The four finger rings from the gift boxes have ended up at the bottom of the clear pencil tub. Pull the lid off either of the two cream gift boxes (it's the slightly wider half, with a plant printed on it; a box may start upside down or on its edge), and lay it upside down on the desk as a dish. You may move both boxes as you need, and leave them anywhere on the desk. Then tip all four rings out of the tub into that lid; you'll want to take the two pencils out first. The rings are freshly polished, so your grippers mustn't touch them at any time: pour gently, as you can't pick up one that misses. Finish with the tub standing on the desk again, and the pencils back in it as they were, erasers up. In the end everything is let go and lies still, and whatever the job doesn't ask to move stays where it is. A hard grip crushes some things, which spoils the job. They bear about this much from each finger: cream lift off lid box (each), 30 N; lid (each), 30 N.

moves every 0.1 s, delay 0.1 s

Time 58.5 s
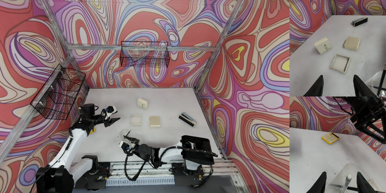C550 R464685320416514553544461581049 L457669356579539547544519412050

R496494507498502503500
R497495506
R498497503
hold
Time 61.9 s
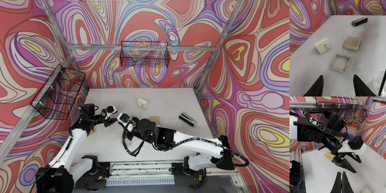C550 R466638326416524549548489587005 L457669356579539547544519412050

hold
hold
hold
hold
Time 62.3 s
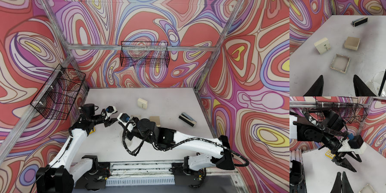C550 R466638326416524549548490587004 L457669356579539547544519412050

hold
hold
R509502499499500497500
R517505499497499494500
R540511498494499487500
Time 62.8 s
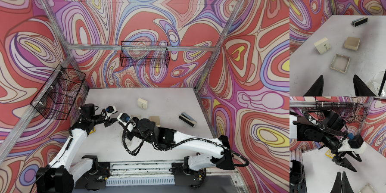C550 R466639326417526549548490587004 L457669356579539547544519412050

R561513497491499481500
R573521496488498476500 L501501497499501500500
R575532494485497471500 L503502494498502500500
R565557495482496465500 L508505485495504501500
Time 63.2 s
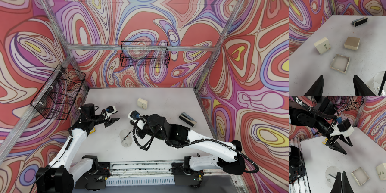C550 R487639328423543548548490587004 L457669356579540547544518412050

R556576495480494461500 L513508476492507503500
R549587494479493459500 L517510467490509504500
R546587494479492459500 L518512464488510505500
R544584494479492461500 L517514462487510506500
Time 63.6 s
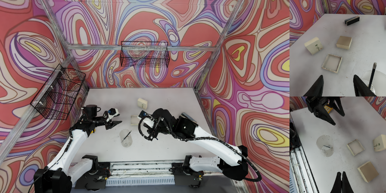C550 R502659330445575537545490589004 L462671348582544536534512407050

R545582495479492462500 L516516462486510507500
R546582495479493462500 L515517465487509507500
R546583495479493462500 L515518469488507507500
R543584498478493462500 L517519479491504506500
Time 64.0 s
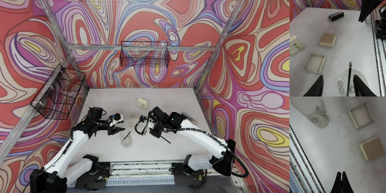C550 R513681332475595519540492591004 L469675336584551520521503402050

R541583501479493463500 L518520488493501504500
R538580504480494464500 L517522497495498503500
R536577503482494466500 L515524504496497503500
R530562501486494474500 L514522508497496502500
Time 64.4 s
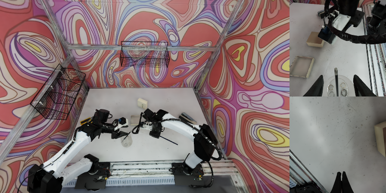C550 R520703336504600501536498593004 L475678332583554513516500401050

R524548499490495481500 L513521509498496502500
R519533496494496489500 L511519507498496501500
R516527494495497492500 L510517507499496501500
R516522491495497493500 L507515506499496501500
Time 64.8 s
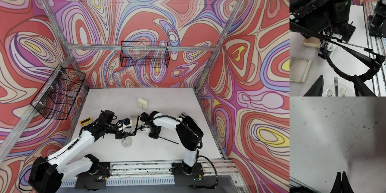C550 R524718338519598495534498594004 L480683334583555513517498401050

R515519490495497494500 L505513505499496502500
R516514489494498494500 L502511504499497502500
R516511488494498494500 L500510503498497502500
R516509488494498493500 L498510501498497502500
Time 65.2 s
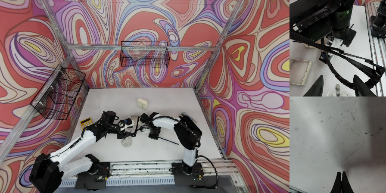C550 R523721339519598496534498594004 L482684335583554515518499402050

R517508487494498493500 L498510501498498502500
R517508487493498493500 L498510500498498502500
R517508487493498493500 L498510500498498502500
R516507488494498494500 L498509500498498502500
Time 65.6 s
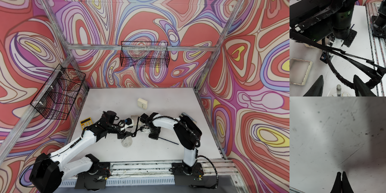C550 R524722338520598495533498594004 L481685335582555515519499402050

R512503490495498495500 L499506500
R508500494497499497500 L500502500
R503499497
hold
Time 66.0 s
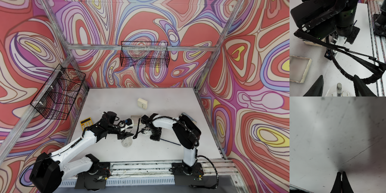C550 R527723336524597491532501595004 L481686335581556516520498402050

hold
hold
hold
R499500501500500500522 L500500500500500500460
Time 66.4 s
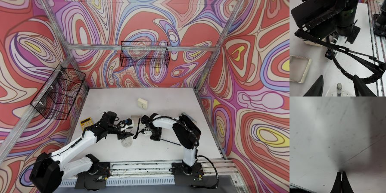C550 R528723336525596491532501595004 L481686335581556516520498402050

R500500501500500500522 L500500500500500500460
R499500501500500500512 L500500500500500500475
L500500500500500500494
hold
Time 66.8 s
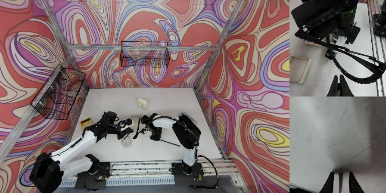C550 R528723335525596490532501595025 L481686335581556516520498402006

hold
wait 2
R499494501 L500500500500500500506
R499488501
R496476500502501503540 L502491498500502495500
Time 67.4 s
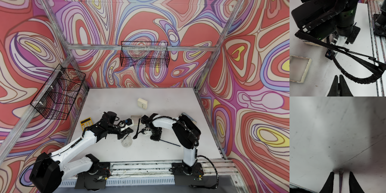C550 R528723335525596490532501595025 L481686335581556516520498402005

R493465499504501506540 L503482496499503490500
R484461494509503514540 L501468494499503484500
R475460491513505522527 L498456493500502480500
R467466486516507529517 L494447493499501481500
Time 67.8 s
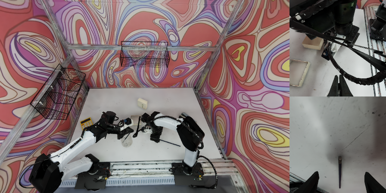C550 R526713336518598497533497594087 L481680334587548515519495402005

R462474482516508532500 L493444491497502483500
R456478484517508535500 L493436493497502486500
R451477488518509538500 L493425494498502488500
R449476492519510539500 L493418495500501489500
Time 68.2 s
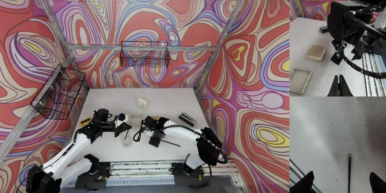C550 R518706328492599513538491592091 L480663334593534516519493402005

R448474494519510540500 L492419496500500490500
R447478497518510540500 L486431511502493492500
R449481499518510539500 L480442528504486494500
R450483502518511539500 L469466550504476497500
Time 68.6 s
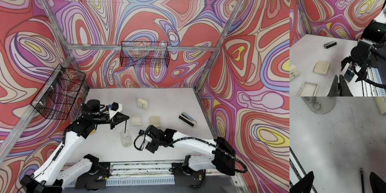C550 R509705323467591526544490589091 L477640337595524521523497403005

R450481503519511539500 L461482565503470499500
R449477505519511541500 L455496573502466500500
R448473505519511543500 L453500576503464500500
R448470505519511544500 L455505571505466500500
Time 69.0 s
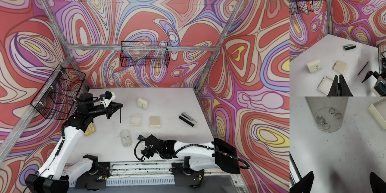C550 R498709320447573543551488585091 L464638359582525551554497416005

R450470503518511544500 L455511567505467500500
R452466502518510544500 L466517550502476501500
R455461502517510546500 L477516534500485501500
R462455503514509542500 L486505518501492501500
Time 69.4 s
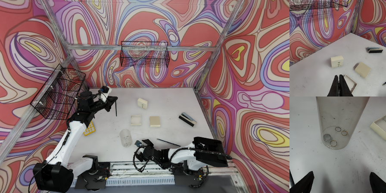C550 R489713318436555554557486581091 L455645374568527569572497430005

R470453503511508539500 L491497509502495500500
R479453503507506532500 L493495505503496500500
R488457502504504525500 L493495504503497500500
R493463501503502520500 L494495504502498500500
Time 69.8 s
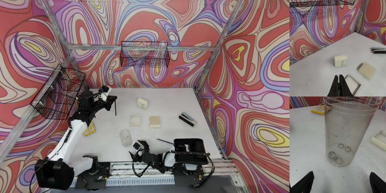C550 R481709319429533562564492577091 L454646376565527571574498433005

R495471499502501515500 L494496503
R497476498501501513500 L495496502
R498480498501501511500 L497496502
R498483498501500509500 L499496501
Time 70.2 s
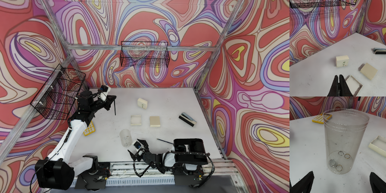C550 R481706319428528564565495576091 L453646377564527572575498434005

R497485499500500508500 L500497500
R497488500500500506500 L500497500
R498491500500500505500 L500497500
R499494500 L500497500
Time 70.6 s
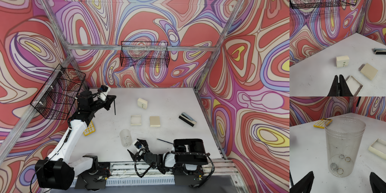C550 R480703319427524564565498576091 L453646377564527572575498434005

R499496500 L500497500
L501497500
L501497500
hold
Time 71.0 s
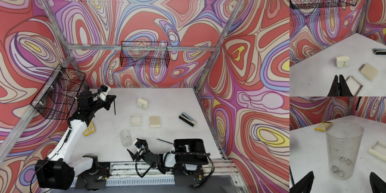C550 R480702319426522564565499576091 L452645377564526572575498434005

hold
hold
hold
R500502499
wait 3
R496503504
R492505509
R484507517501500501500
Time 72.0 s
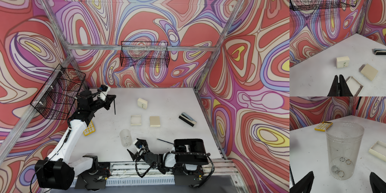C550 R480702319426522564565499576091 L452645377564526573575498434005

R477510523
R480506517
R479501514501498502500
R479499512501497503500
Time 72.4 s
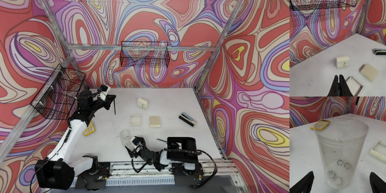C550 R475705325427523565567499575091 L452645377564526573575498434005

R481501513501498502500
R484504512
R486504510
R486504510
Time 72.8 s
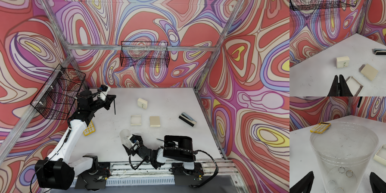C550 R470705328427521565566501575091 L452645377564526573575498434005

R488505510
R489504508
R490504508
R490504508
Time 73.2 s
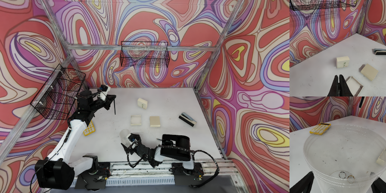C550 R468705330426521565566501575091 L452645377564526573575498434005

R490506509
R492506507
R494505505
R496505504
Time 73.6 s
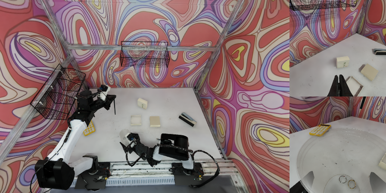C550 R466706332426520565566501575091 L452645377564526573575498434005

R496505503
R496505503
R497505504
R497505503
R499503502
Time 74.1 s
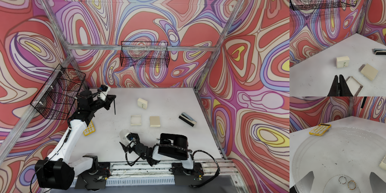C550 R465707332426521564566500575091 L452645377564526572575498434005

hold
hold
hold
hold
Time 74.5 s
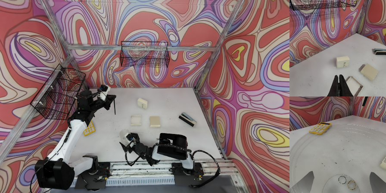C550 R465707332426521564565500576091 L452645377564526572575498434005

R500499500500500501494
R500499500500500501494
R500499500500500500488
R500500500500500500488
R500500500500500500488
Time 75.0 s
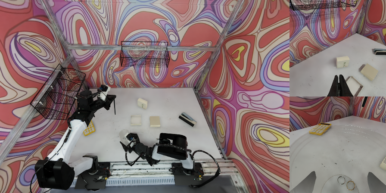C550 R465707332426521564565500576084 L452645377564526572575498434005

R500500500500500500494
R500500500500500500494
R500495500500500500494
R500489500500500500504
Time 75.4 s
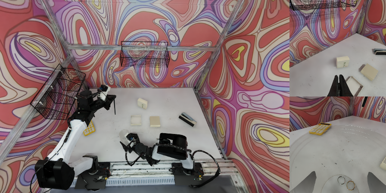C550 R465707332426521564565500576083 L452645377564526572575498434005

R501480502496501501500
R501471505493502501500
R502469511483504505500
R503475515474506507500
R507488517466507506500
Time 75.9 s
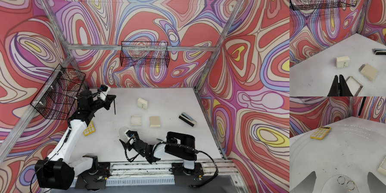C550 R465699335426523564566508574083 L452645377564526572575498434005

R509499516462507505500
R510503513459507505500
R510503511458507505500
R509504510457507506500
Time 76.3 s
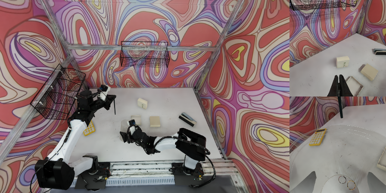C550 R466695343429538560571535561083 L452645377564526572575498434005

R509504509457507507500
R509510508457507507500
R509513507457507508500
R508517506458507508500
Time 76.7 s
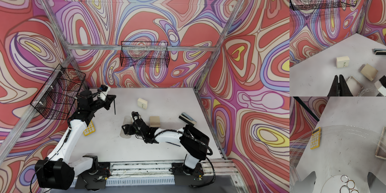C550 R469696351431555547571563532083 L452645377564526572575498434005

R506521506457507507500
R506524504458506506500
R505522504459506507500
R503515500466504506500
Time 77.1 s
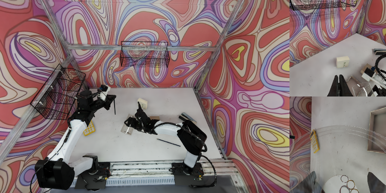C550 R472702357430564531567574499083 L452645377564526572575498434005

R501510496473503505500
R499504491482501503500
R499501491489500502500
R499500493493499501500
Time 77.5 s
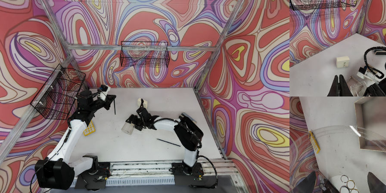C550 R473705358428566521564575483083 L452645377564526572575498434005

R499500495495499500500
R500500496496500500500
R500500497497500500500
R501500497
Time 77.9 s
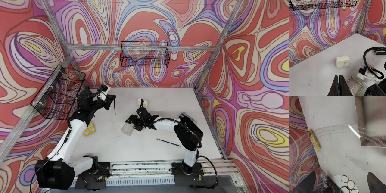C550 R472705357427566518563575480083 L452645377564526572575498434005

R500499498
hold
hold
hold
